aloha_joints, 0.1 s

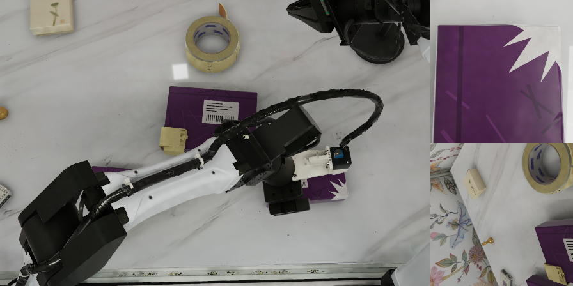R joints 10 102 107 -54 -35 59, 427 -129 282, 41 66 -63, -39 -50 -77, 0. L joints -60 120 90 -33 15 23, 218 -154 62, 2 -51 -86, -100 -5 1, 92. Camera -1 5 851, 35 -1 -94, -2 -100 0
[-1.047, 2.086, 1.578, -0.569, 0.254, 0.406, 0.97, 0.183, 1.786, 1.860, -0.945, -0.606, 1.038, 0.00]

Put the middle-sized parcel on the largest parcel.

[-1.057, 2.136, 1.550, -0.456, 0.240, 0.383, 0.98, 0.183, 1.786, 1.860, -0.945, -0.606, 1.038, 0.00]
